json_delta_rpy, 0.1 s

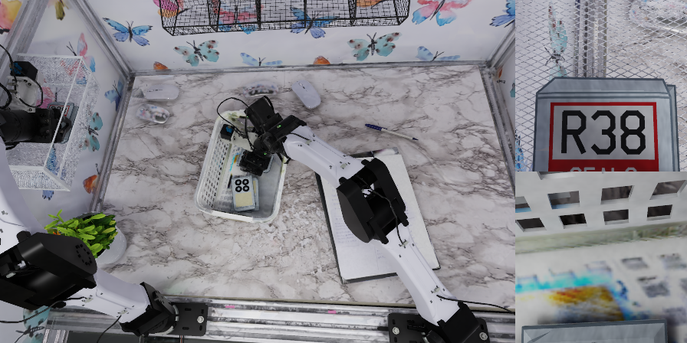R 426 133 17, 14 53 -84, 97 -26 0, 79. L 362 511 301, 56 11 -82, 1 -99 -13, 57. Camera 0 -5 854, 41 12 -90, 5 -99 -11

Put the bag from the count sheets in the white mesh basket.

{"right": {"grip": 0.82}, "left": {"position": {"x": 1.0, "y": 0.6, "z": -0.2}, "rotation": {"roll": 0.2, "pitch": -0.1, "yaw": -0.1}, "grip": 0.51}}
